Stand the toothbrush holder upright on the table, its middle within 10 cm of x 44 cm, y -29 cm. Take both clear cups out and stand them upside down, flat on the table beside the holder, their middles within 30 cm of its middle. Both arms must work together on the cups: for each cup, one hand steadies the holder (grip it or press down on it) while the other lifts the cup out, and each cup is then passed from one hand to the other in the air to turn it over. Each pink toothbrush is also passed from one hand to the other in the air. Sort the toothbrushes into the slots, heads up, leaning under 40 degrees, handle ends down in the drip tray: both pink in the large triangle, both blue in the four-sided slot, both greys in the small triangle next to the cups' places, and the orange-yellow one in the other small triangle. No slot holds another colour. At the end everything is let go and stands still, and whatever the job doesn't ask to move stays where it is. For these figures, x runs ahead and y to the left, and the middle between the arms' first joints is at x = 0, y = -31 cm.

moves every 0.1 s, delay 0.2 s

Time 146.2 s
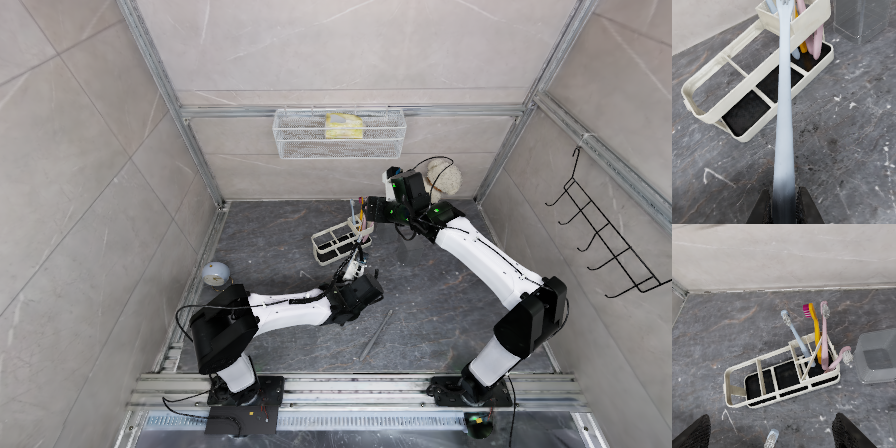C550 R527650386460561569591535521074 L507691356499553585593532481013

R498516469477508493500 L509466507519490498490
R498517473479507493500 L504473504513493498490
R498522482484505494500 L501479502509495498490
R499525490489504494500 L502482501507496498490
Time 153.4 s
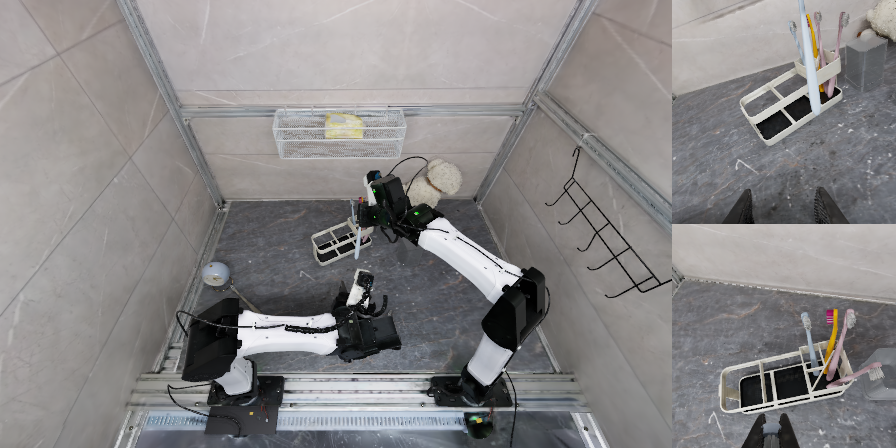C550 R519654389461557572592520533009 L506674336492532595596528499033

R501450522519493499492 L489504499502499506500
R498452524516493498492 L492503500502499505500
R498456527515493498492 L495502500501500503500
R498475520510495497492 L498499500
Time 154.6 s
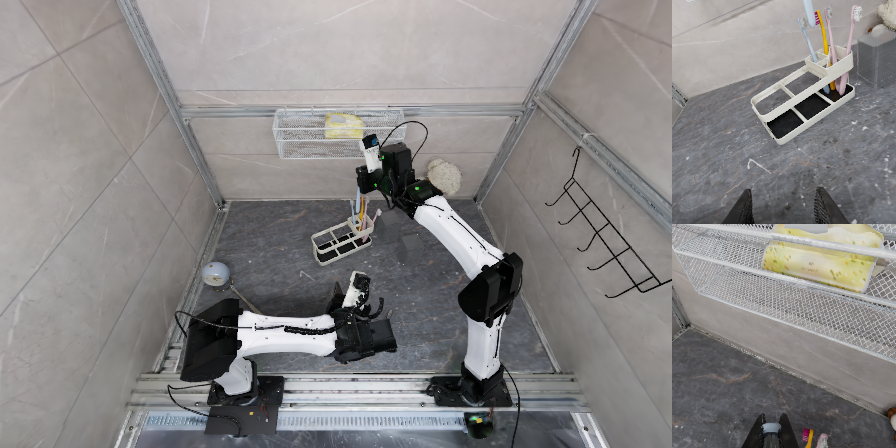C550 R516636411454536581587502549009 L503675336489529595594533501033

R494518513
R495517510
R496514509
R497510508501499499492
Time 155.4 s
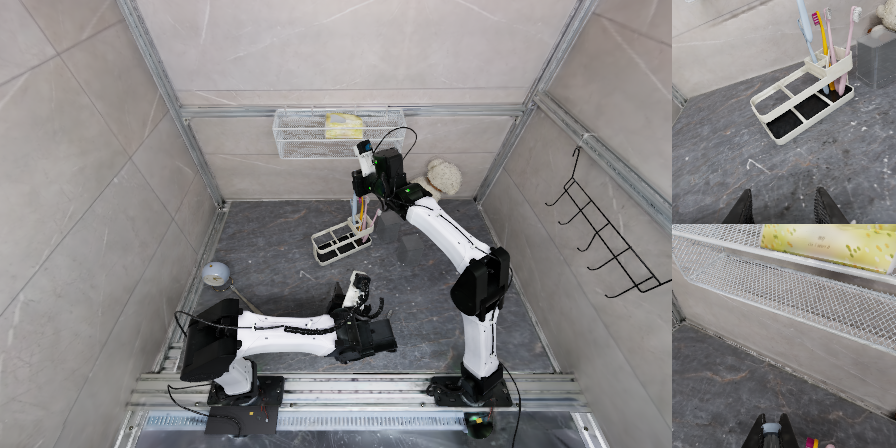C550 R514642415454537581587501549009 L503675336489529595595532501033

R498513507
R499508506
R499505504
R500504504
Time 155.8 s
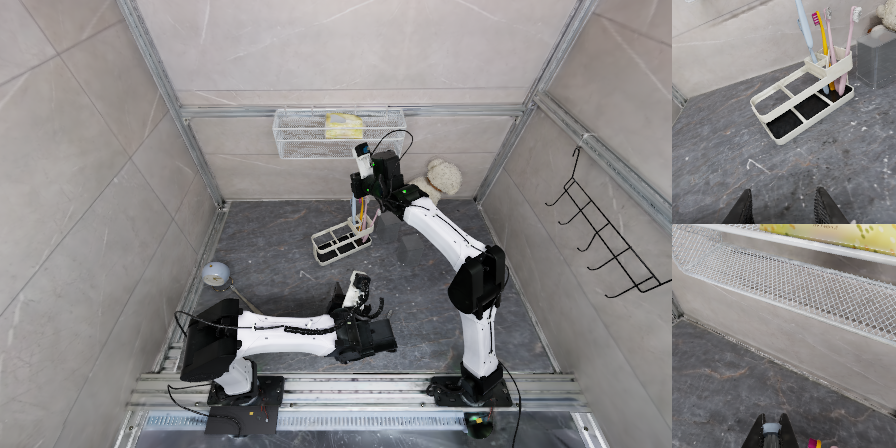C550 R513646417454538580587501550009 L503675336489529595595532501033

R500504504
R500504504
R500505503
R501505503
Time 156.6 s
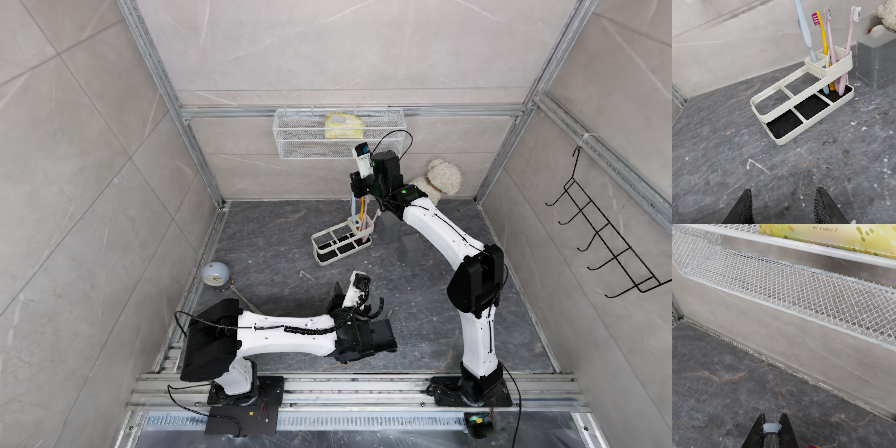C550 R513646418453537580587501550009 L503675336489529595595532501033

R500504499
R500503499
hold
hold
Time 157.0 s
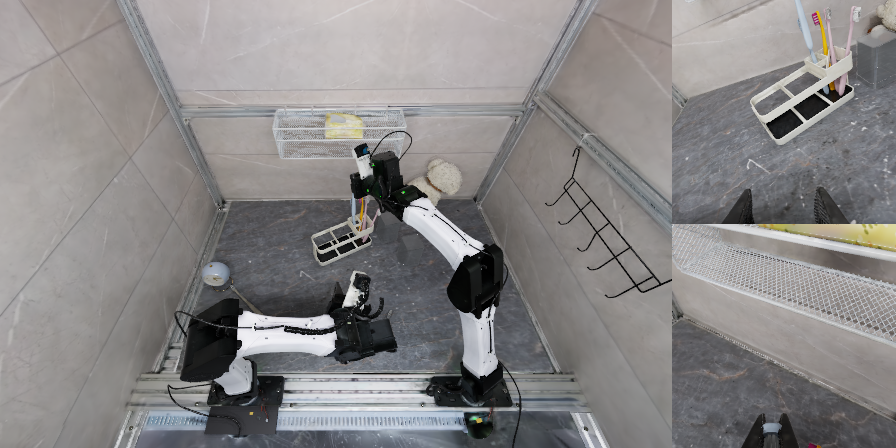C550 R513647418453537580586501550009 L503675336489529595595532501033

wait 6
R500503500
R500507499
R500513499
R500513498
R500511497
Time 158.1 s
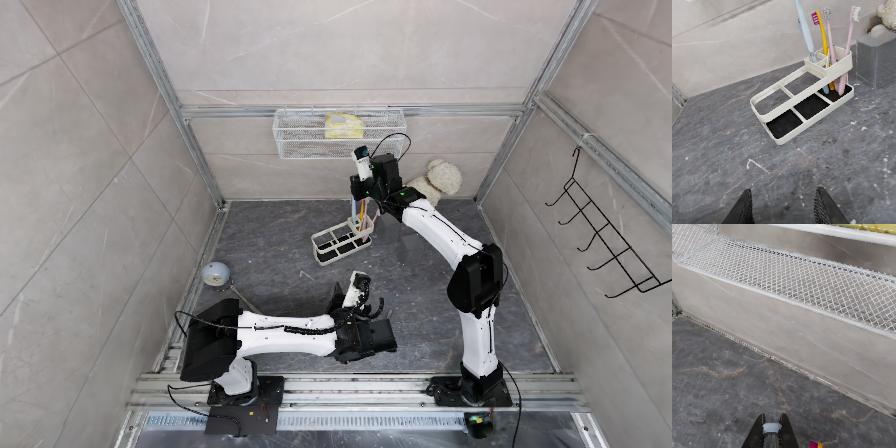C550 R513650418453539579586501550009 L503675336489529595595532501033

R500508497503500502492
R501508496504500502492
R501507496505500503492
R500506495506500503492
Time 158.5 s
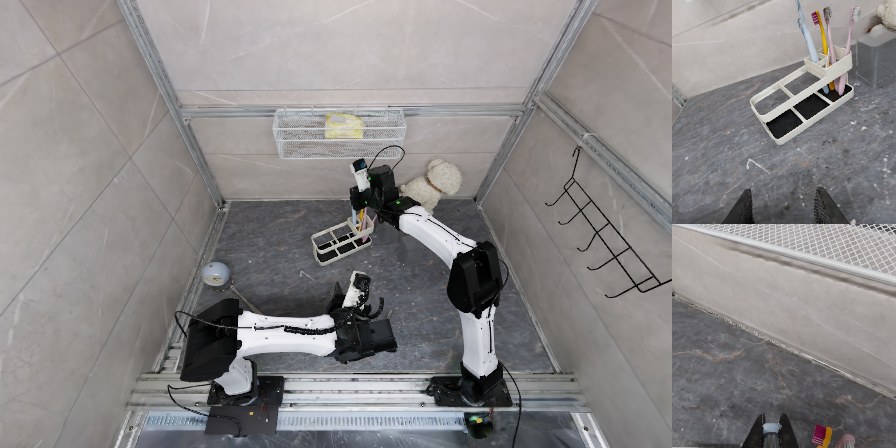C550 R513662418454543578587501550009 L503675336489529595595532501033

R499501495507500504492
R499489496508500504492
R499485497509500504492
R499483498508500504492
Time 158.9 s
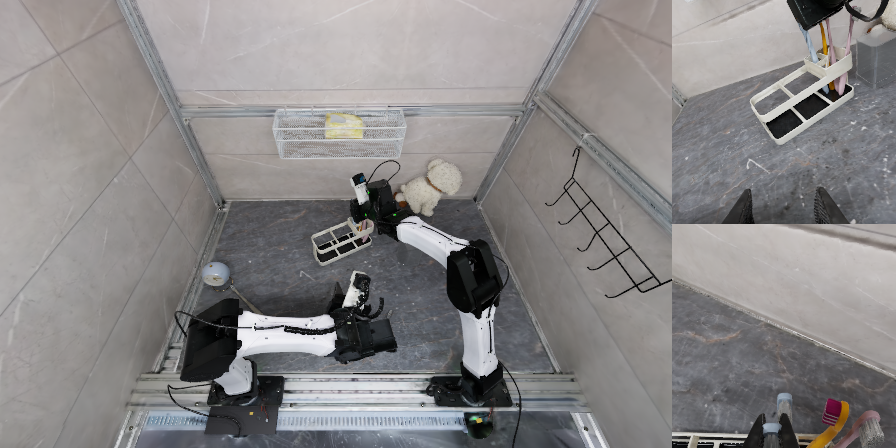C550 R514675416455546577587501550009 L503675336489529595595532501033

R499484497508500503492
R500484497507500503492
R499482498506500503492
R499482498506500502492
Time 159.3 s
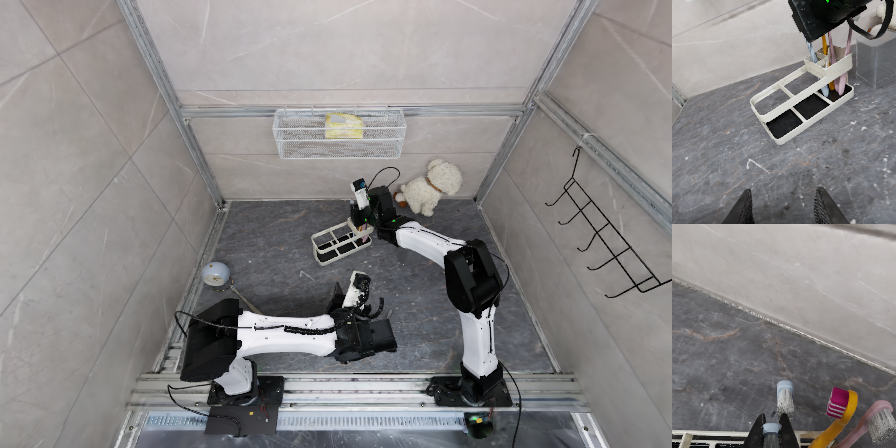C550 R514679416454543578586501550009 L503675336489529595595532501033

R499484497505500502492
R499488496505500501492
R499490496504500501492
R499491496503500501492
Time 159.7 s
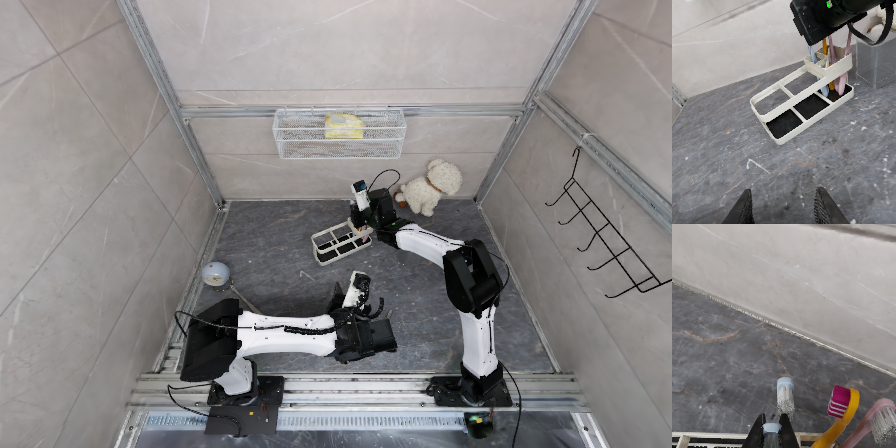C550 R514679416454541579586500550009 L503675336489529595595532501033

R499491495
R499491495
R499492495
R499492495
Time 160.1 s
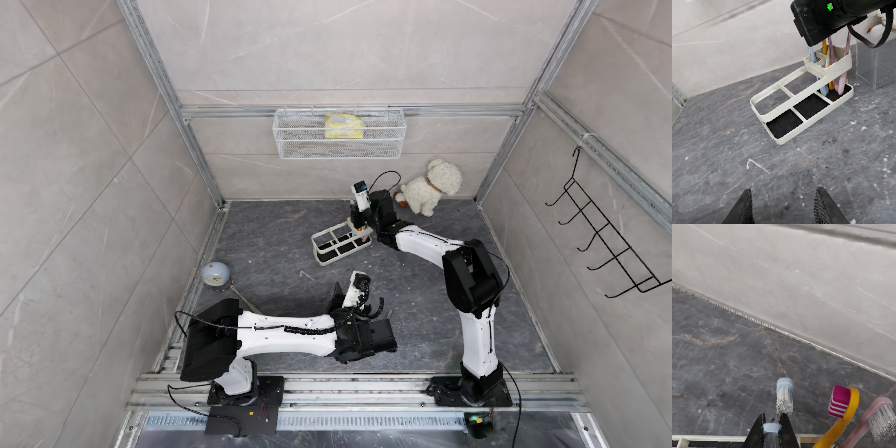C550 R514679416453539580586500550009 L503675336489529595595532501033

R499492495
R499492496
R499492496
R499492497
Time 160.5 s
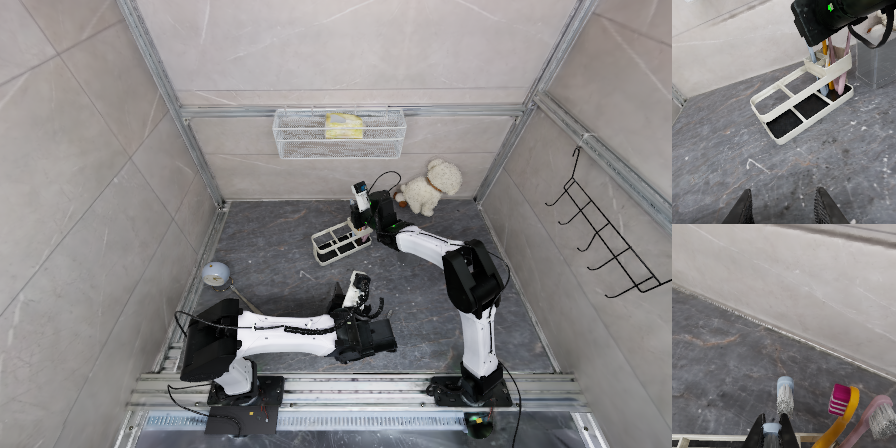C550 R514679416454538580586500550009 L503675336489529595595532501033

R499493498
R500496499
hold
hold
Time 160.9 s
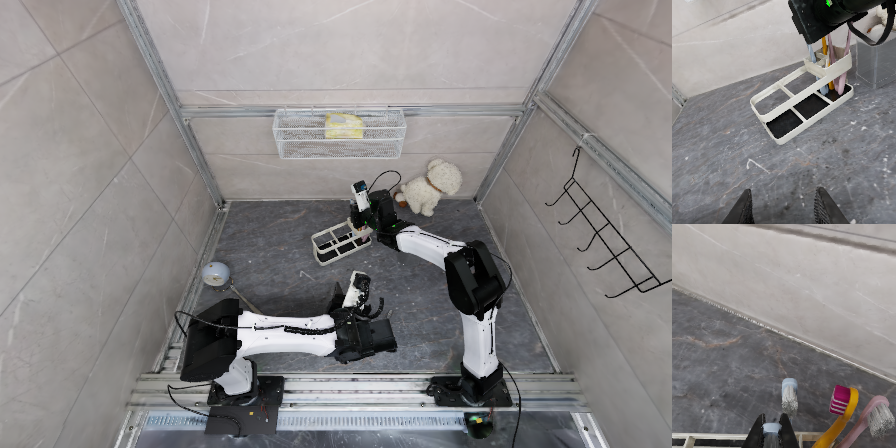C550 R514677415454538580586499550009 L503675336489529595595532501033

hold
R501501501500500500522
R501500501500500500522
R501500501500500500518
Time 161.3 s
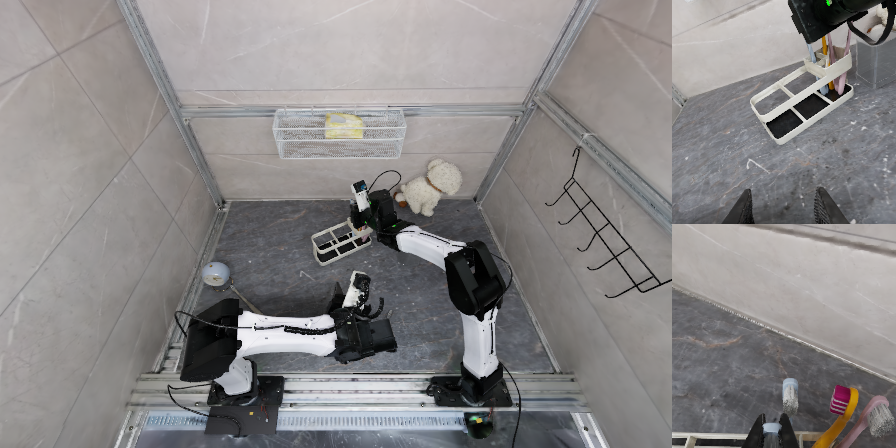C550 R513677415453538580586499551011 L503675336489529595595532501033

hold
hold
hold
R502492498
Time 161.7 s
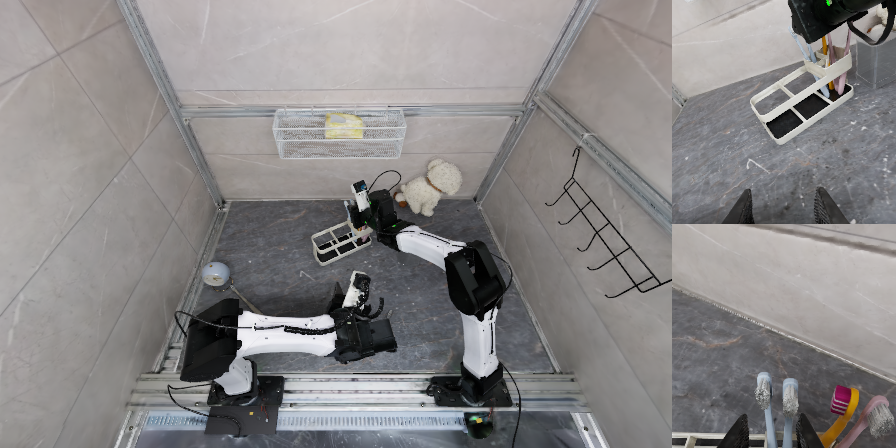C550 R513677415453538580586499551030 L503675336489529595595532501033

R503485495
R507476488
R511468482
R514475475498502500500
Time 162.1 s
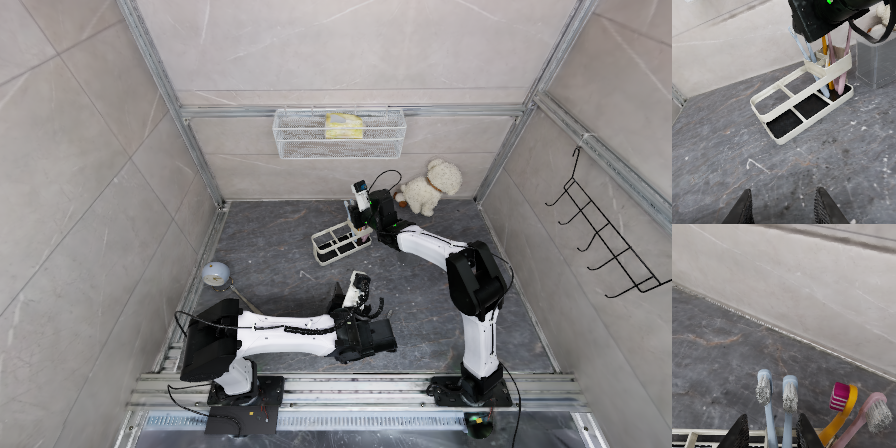C550 R514676414454539580586499551030 L503675336489529595595532501033

R516488470494504500500
R515508468487507500500
R513524466481510500500
R511533465477512500500
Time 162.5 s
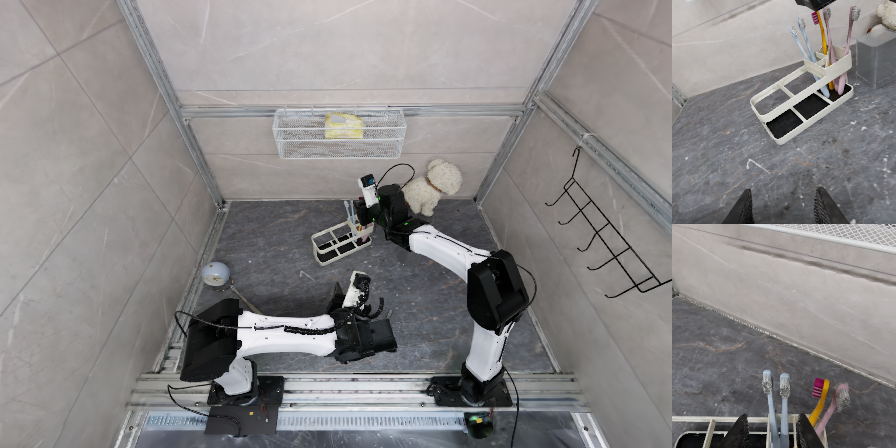C550 R519664406454537581587500549030 L503675336489529595595532501033

R513536464475514500500
R515536463474516500500
R517535463473517500500
R517536462473517500500
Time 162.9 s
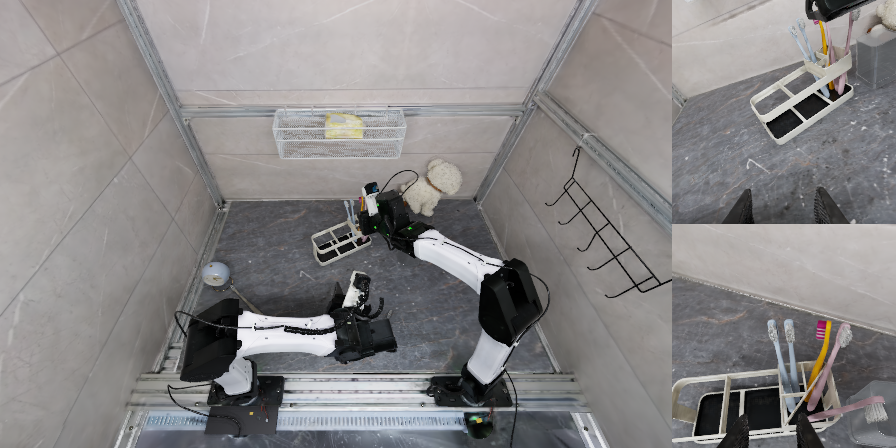C550 R521670396461552576591510540030 L503675336489529595595532501033

R518535461473517500500
R517533461474517500500
R517530460474517501500
R516529459475517501500
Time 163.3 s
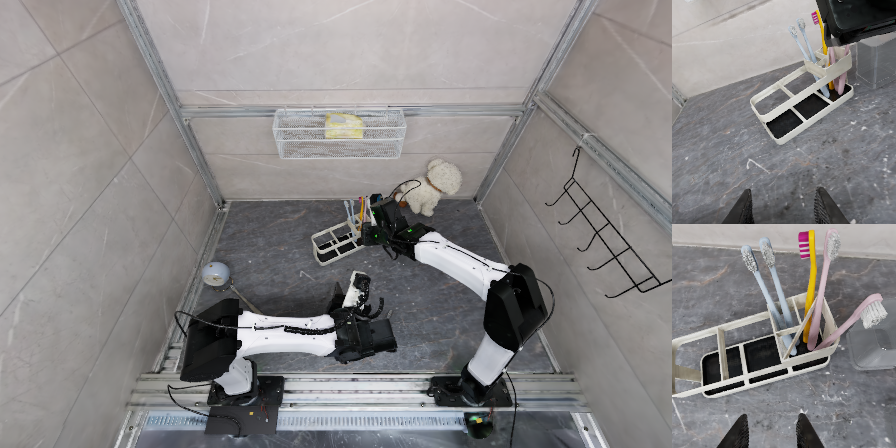C550 R525679385471570566596519523030 L503675336489530595595532501033

R516528459475517500500
R515527458475517500500
R515528457474516500500
R514527457474516501500
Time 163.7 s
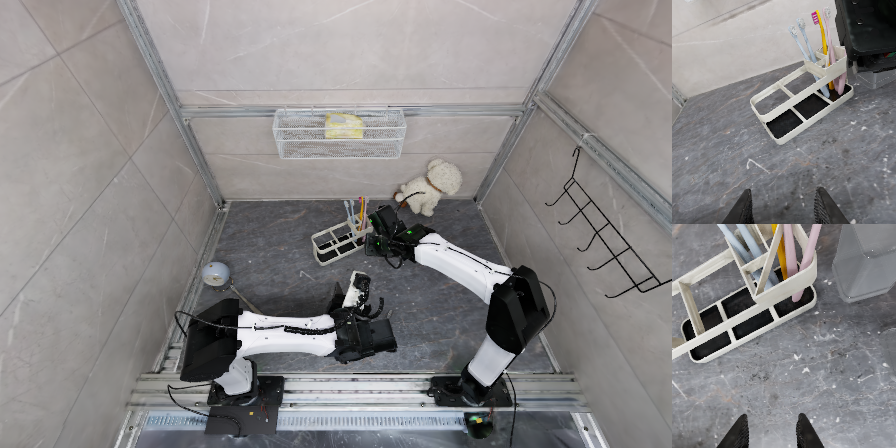C550 R529686374479583552597523503030 L503675336489530595595532501033

R514527456473516501500
R515528455473516501500
R516530454472516500500
R517531453472516500500
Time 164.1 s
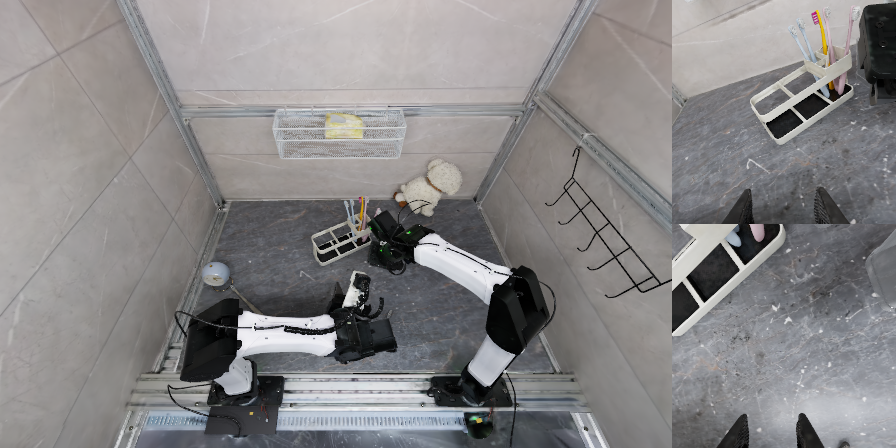C550 R533692364483592535596524483030 L503675336489530595595532501033

R516530453472516500500
R516529452471516500500
R516527455473515499500
R514520465478512499500
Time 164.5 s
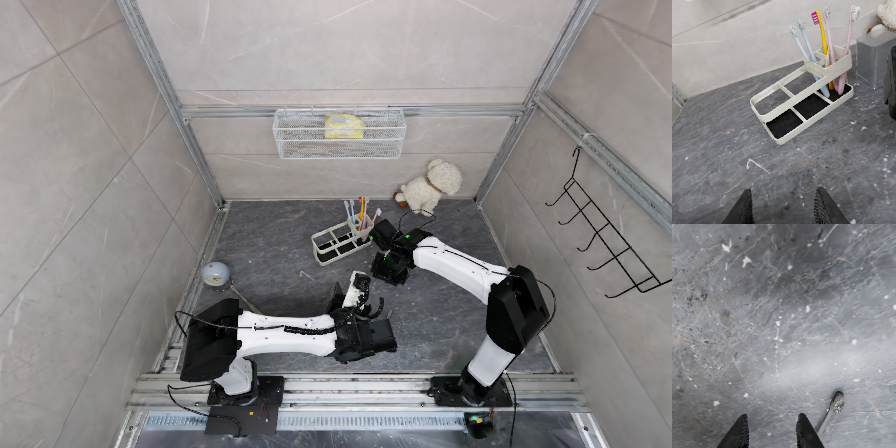C550 R535698353485597518592520467030 L503675336489530595595532501033

R512518469480510498500
R511517472482509498500
R512518472483509498500
R513518473483508497500
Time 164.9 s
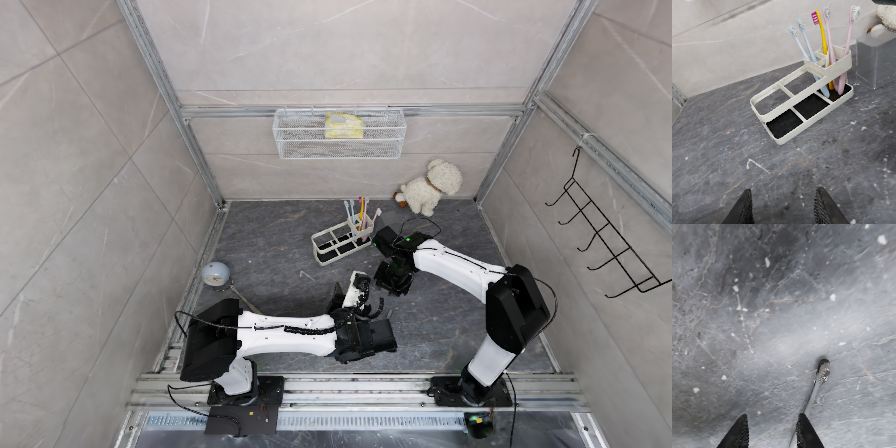C550 R538703343483599500587515453030 L503675336489530595595532501033

R511513479486506497500
R509511482488505497500
R509511482488505497500
R510513480487505497500
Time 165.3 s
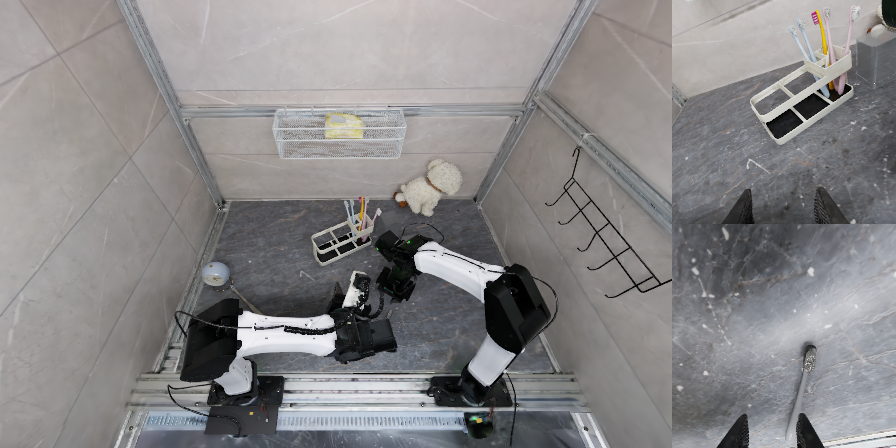C550 R539706339482598493584511446030 L503675336489530595595532501033

R511513480487505497500
R511513480487505496500
R510511482488504496500
R509510485490503496500
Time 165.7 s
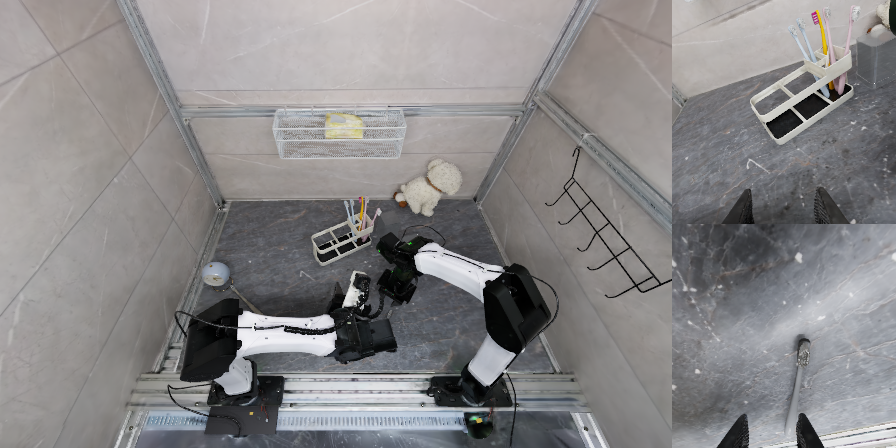C550 R540708337481597488582509443030 L503675336489530595595532501033

R509509487491502496500
R510509487491502495500
R510509488492502495500
R509509488492502495500
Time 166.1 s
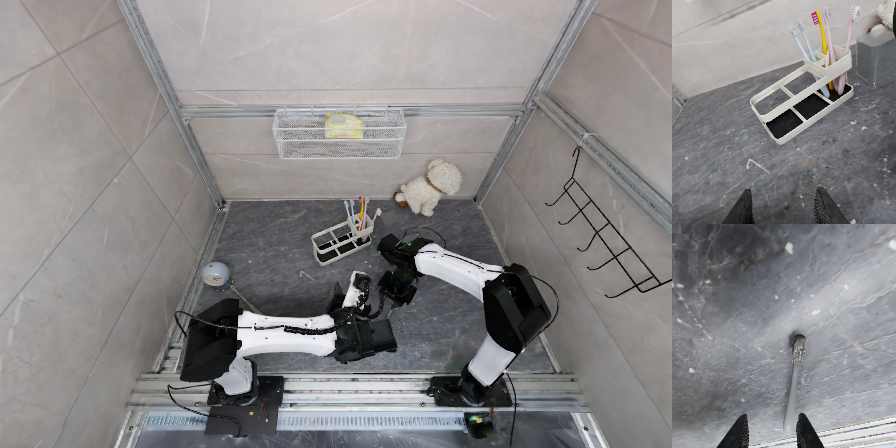C550 R540708335480597486581509442030 L503675336489530595595532501033

R508508489493501496500
R506507492494501497500
R504504495497501498500
R501501498
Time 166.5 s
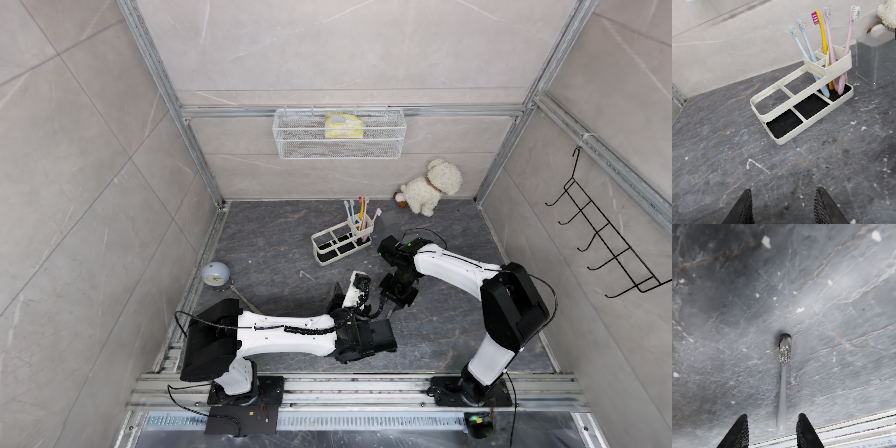C550 R541709333482597482580503441030 L503675336489530595595532501033

hold
hold
hold
R500505502
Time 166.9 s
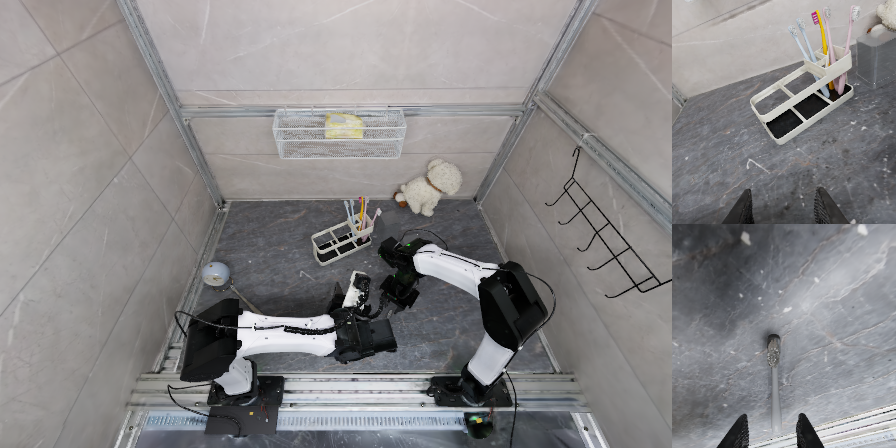C550 R542710332484597480580501440030 L503675336489530595595532501033

R500511502
R501519503
R500523506
R499518508
R498515511503499502500
R498513511504499503500
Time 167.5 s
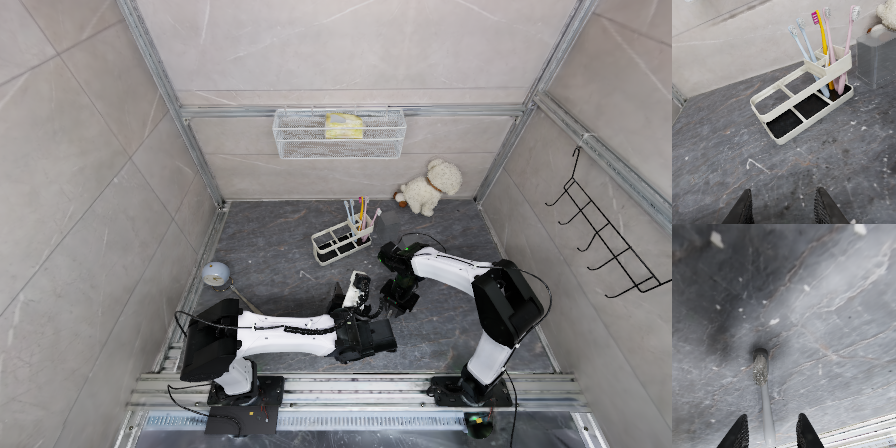C550 R543715331485596477580497439030 L503675336489530595595532501033

R498514510503499502500
R499513508503498502500
R498509508503498502500
R498508507503498502500
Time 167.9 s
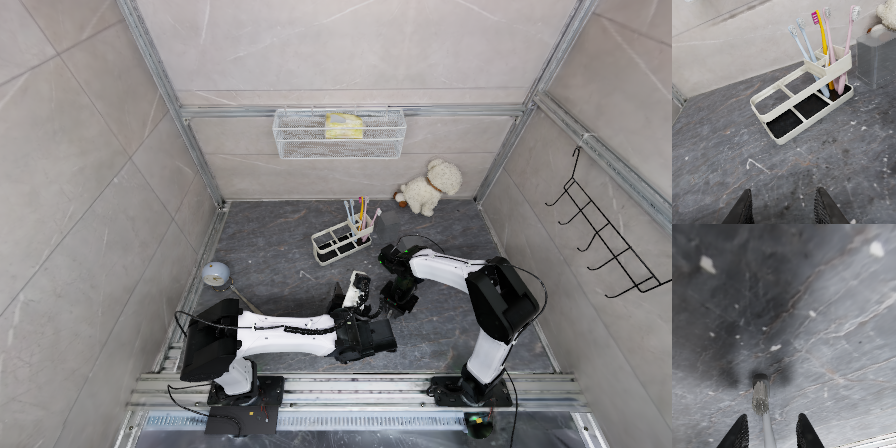C550 R544719332485596477579498439030 L503675336489530595595532501033

R498509507503499502500
R499510507503499502500
R499510507503499502500
R499507507503499502500
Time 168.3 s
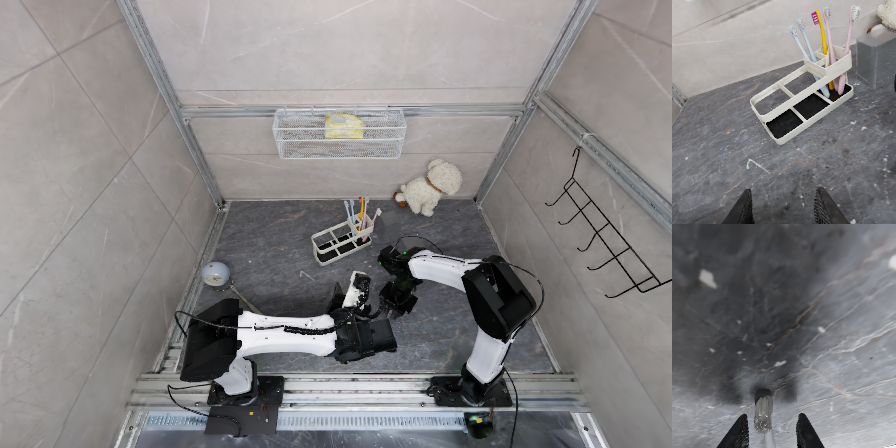C550 R544722332485596478579498439030 L503675336489530595595532501033

R498504507503498502500
R498503506502498502500
R498502506502498502500
R498502506
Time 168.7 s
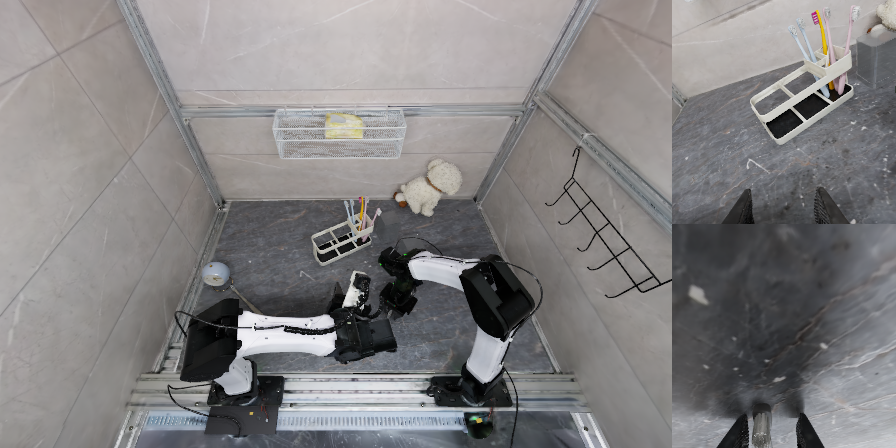C550 R544723332485596478579499439030 L503675336489530595595532501033

R498501506502499502500
R498501505
R498501503
R498501502
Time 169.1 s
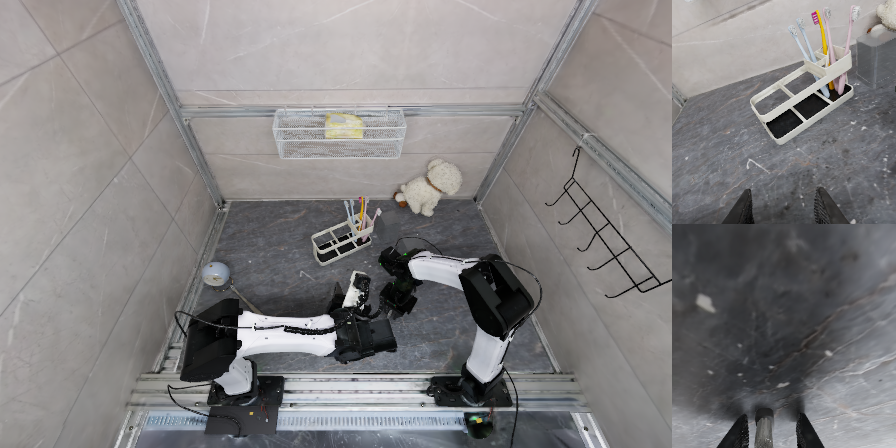C550 R544724333484596479580500440030 L503675336489530595595532501033

R499500502
hold
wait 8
R499500501501500500469
R499500501501500500469
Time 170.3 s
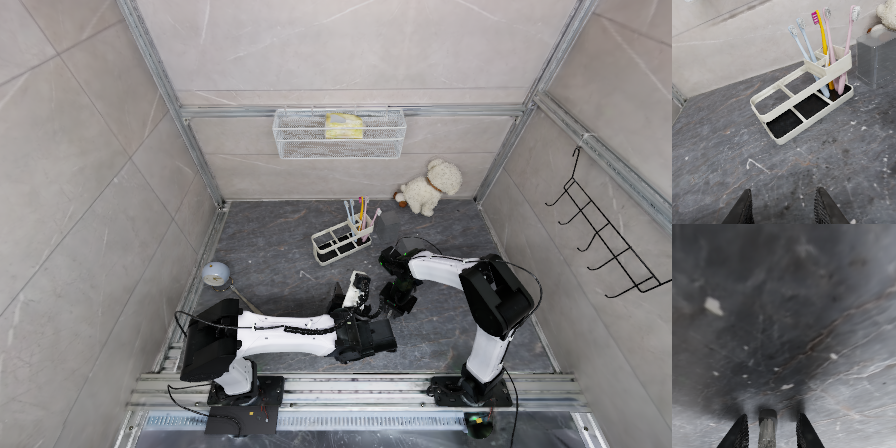C550 R544724334483596479580501440030 L503675336489530595595532501033

R499501501501500500488
R500500500500500499492
R500500499500500499492
R501500499500500499492
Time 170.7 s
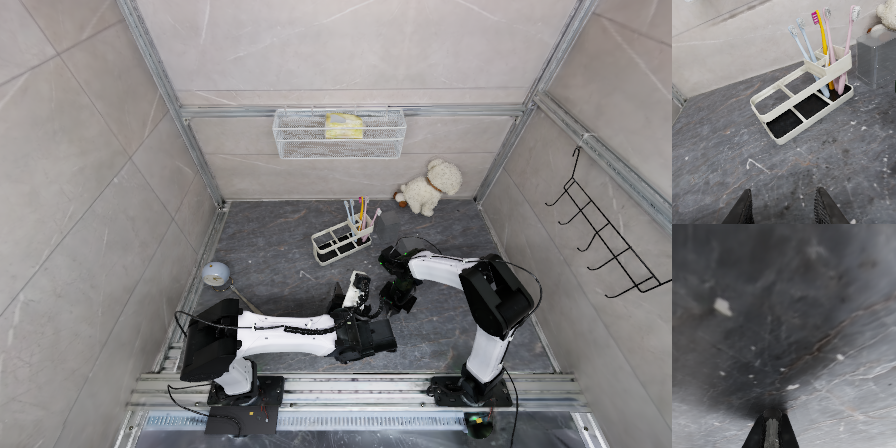C550 R543724334482596479580502440009 L503675336489530595595532501033

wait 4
R501492500 L490505501498496498500
R501483500 L480510501495492496500
R500471501502499499492 L469516501492488492500
R500461501502498500492 L460521502489485489500
R501464498 L466517501491487490500
R500461501505496500492 L463518499490487490500
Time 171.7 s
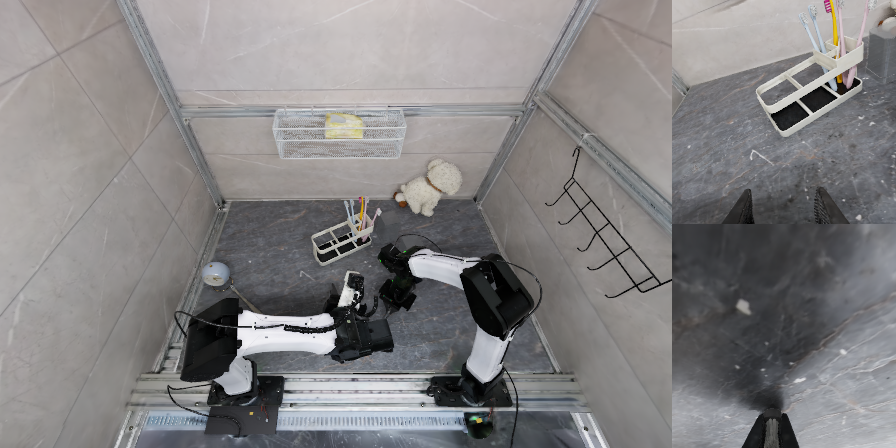C550 R543721336483597481580502440009 L499678336484534593596529506033

R499459504508494499492 L462520499490486489500
R499463504508493499492 L465519499490487491500
R497460508512491499492 L464519499490486490500
R498459511515490499492 L464521498489485489500
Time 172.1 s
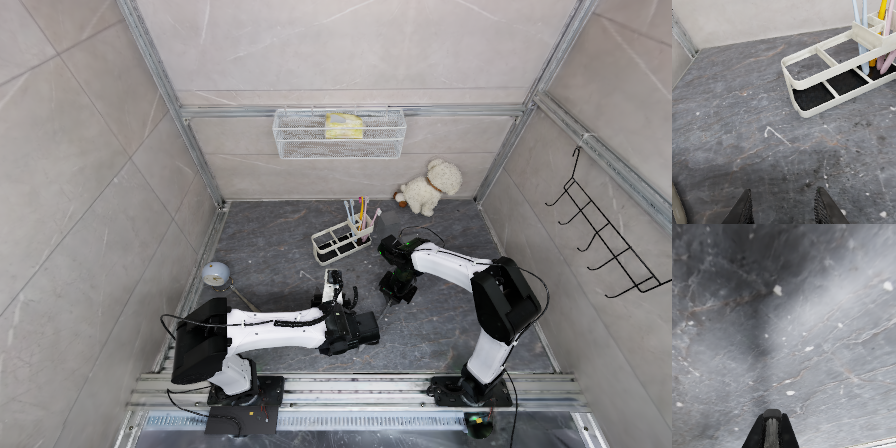C550 R542712339484598487581505442009 L487682337476544587596521516033

R498464510513491499492 L467519498490487491500
R497461514515490499492 L466520498489487490500
R497459516517489499492 L465521498489486489500
R497463512515490499492 L469519498490488490500
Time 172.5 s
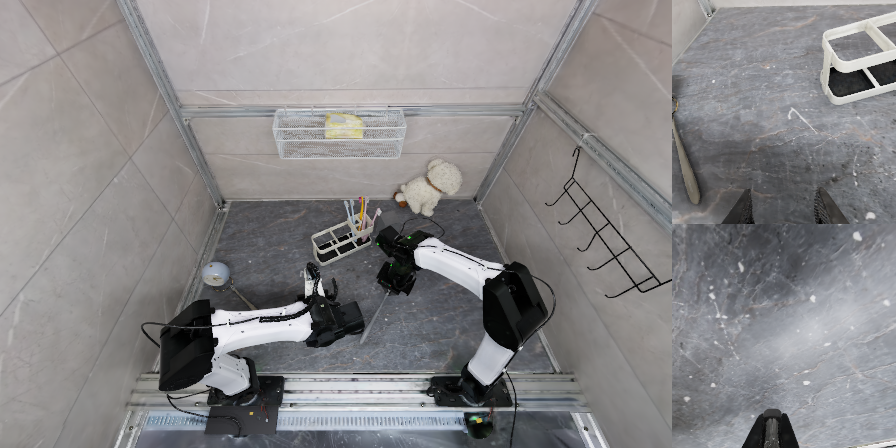C550 R540704344486599498585511449009 L477687337469554578595513528033

R496459514517489500492 L470520498490488489500
R496457516518488500492 L470521498489487488500
R496461515516489500492 L474520499490489490500
R495458517518489500492 L473520499490489490500
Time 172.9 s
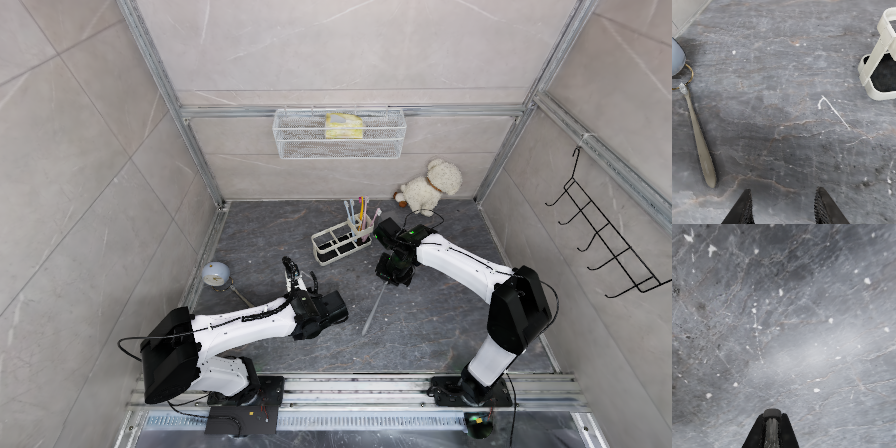C550 R539696350487598511589517459009 L465692337464564568591507541033

R495456518519488500492 L472521499489490489500
R495459515518490500492 L475519499490491491500
R494455518519489500492 L475518499490491490500
R492452521521488501492 L474520500489491489500
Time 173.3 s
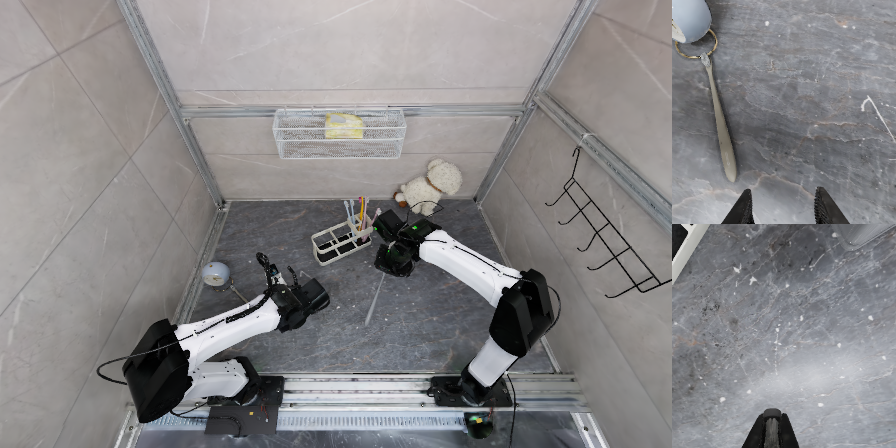C550 R538688356487596523593520470009 L453698337461573555583503555033

R492456519520489501492 L476519500490492490500
R492453521521489502492 L475519500490492490500
R491450522523488502492 L476520501490493489500
R491452520521490502492 L479517502492494490500
